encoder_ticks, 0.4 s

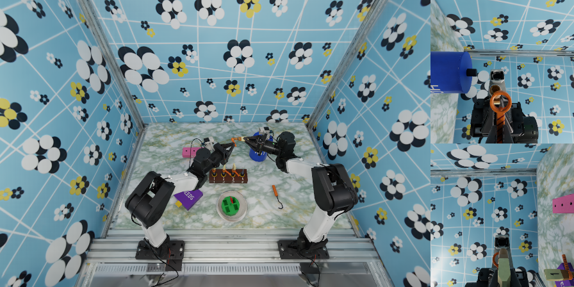R joints 11 104 57 46 -55 90, 430 -81 231, 41 91 -2, -3 -1 -100, 8. L joints -34 100 49 53 13 -91, 393 -13 236, 67 -74 2, 0 3 100, 6. Camera -116 65 884, 62 0 -78, 0 -100 -1
2176,3233,2692,2571,1424,3069,8,1657,3180,2605,2646,2201,1010,6

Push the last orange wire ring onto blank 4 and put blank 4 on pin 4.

2170,3205,2669,2580,1435,3063,0,1662,3178,2609,2640,2183,1011,0
